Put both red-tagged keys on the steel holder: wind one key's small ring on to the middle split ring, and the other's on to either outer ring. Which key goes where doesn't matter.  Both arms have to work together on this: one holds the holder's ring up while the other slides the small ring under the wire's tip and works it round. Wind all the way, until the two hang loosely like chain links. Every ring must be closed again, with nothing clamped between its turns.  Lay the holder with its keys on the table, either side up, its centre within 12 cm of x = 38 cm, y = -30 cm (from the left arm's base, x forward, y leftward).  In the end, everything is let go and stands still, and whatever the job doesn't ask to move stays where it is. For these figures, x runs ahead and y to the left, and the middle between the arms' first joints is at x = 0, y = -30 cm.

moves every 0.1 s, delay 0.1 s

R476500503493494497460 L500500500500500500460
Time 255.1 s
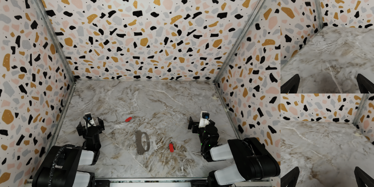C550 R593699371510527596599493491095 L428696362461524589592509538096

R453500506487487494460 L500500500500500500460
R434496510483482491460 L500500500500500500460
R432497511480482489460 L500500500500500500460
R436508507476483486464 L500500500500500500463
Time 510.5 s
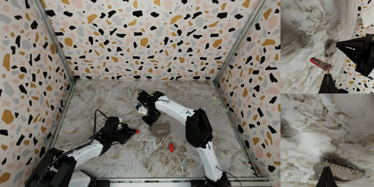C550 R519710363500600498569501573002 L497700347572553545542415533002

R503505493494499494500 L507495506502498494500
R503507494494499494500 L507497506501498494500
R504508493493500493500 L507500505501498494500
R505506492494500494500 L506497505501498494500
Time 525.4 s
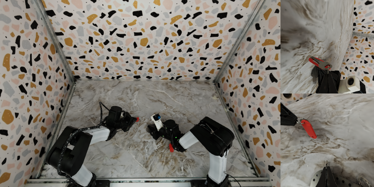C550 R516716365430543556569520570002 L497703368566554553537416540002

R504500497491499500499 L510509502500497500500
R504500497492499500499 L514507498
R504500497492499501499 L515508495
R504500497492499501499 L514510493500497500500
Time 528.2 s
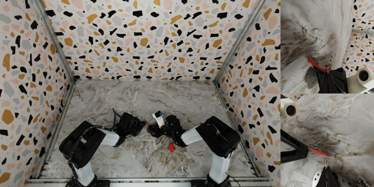C550 R517716364427549547566535567002 L511706364567549556534413535002

R500498501 L493517494494499504500
R500498501 L494517494494499505500
R500498501 L494516494494499505500
R500498501 L494516494494499504500
R500498501 L494516494494499504500
R499498501 L494516494494500504500
R499498501 L494516494494500505500
R500498501 L494516493494500505500
R500498501 L494516493494500504500
L494516494494500505500
L494516494494500505500
L494516494494500505500
L494516493494500505500
L494516494494500505500
L494516494494500504500
L494516494494500505500
L494516493494500505500
L494515492493500506500
L494510492493500506500
L495505493492500506500
L495500496493500505500
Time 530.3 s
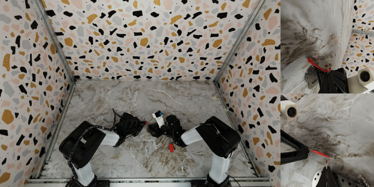C550 R517716364426549547566535567002 L511706363566551555535414537002

L496496498494501504500
L493493503496501503500
L489490507498502502500
L486490512
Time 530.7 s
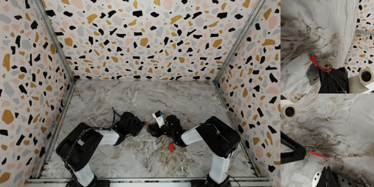C550 R517716364426549547566535567002 L509706363565555553537417541002

L484489515
L487489514502504499500
L493483516505505497500
L499475521509505495500
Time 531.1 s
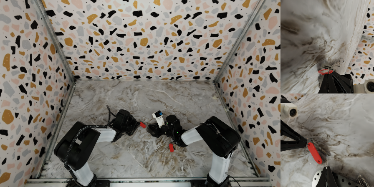C550 R517716364426549547566535567002 L500712365559563550540423550002

L502470524511505494500
L507468523513505493500
L509467523513505493500
L511467520513505493500
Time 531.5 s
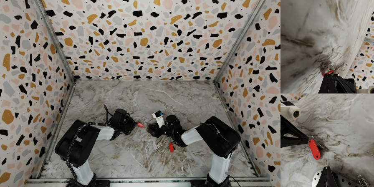C550 R517716364426549547566535567002 L497714366559564549540424551002

L513465520514505493500
L515464519514504493500
L516464518515504492500
L518464516515504492500
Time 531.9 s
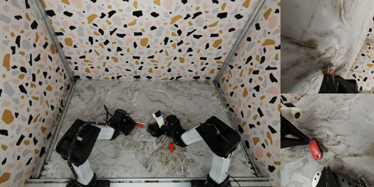C550 R517716364426549547566535567002 L497714366559565548541425552002

L519465514514503492500
L520466511514503493500
L520467509513503493500
L519469509513502493500
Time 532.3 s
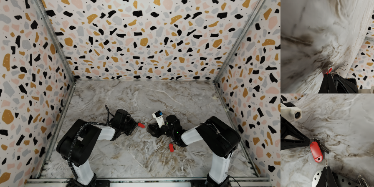C550 R517716364426549547566535567002 L500714365560564549541424550002

L518469510513501492500
L518469510513501492500
L517469510513501492500
L516469512512502492500
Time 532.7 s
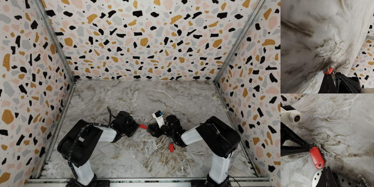C550 R517716364426549547566535567002 L502715363559564549542424549002

L516470512512502492500
L516471511512502492500
L516472510512502492500
L515472510511503492500
